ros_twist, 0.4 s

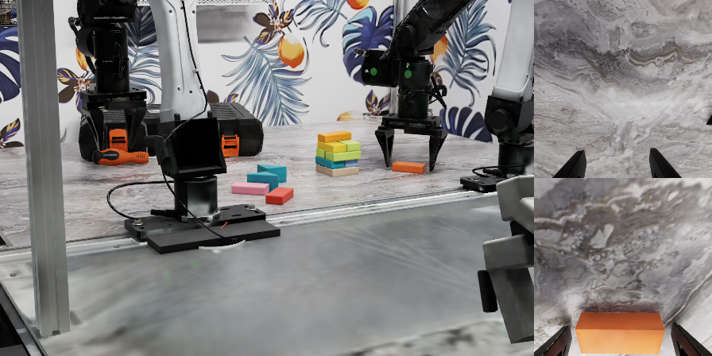R 185 -213 18, 0 1 -100, -77 -64 -1, 81. L 317 324 82, -1 -1 -100, -1 -100 1, 52. Camera -1104 759 360, 87 -45 -23, -46 -89 0

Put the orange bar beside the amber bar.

right_twist: {linear: {x: -0.002, y: 0.002, z: -0.002}, angular: {x: 0.00, y: 0.01, z: 0.01}}
right_gripper: {position: 0.051}
left_twist: {linear: {x: 0.000, y: 0.000, z: 0.000}, angular: {x: 0.00, y: 0.00, z: 0.00}}
left_gripper: {position: 0.052}
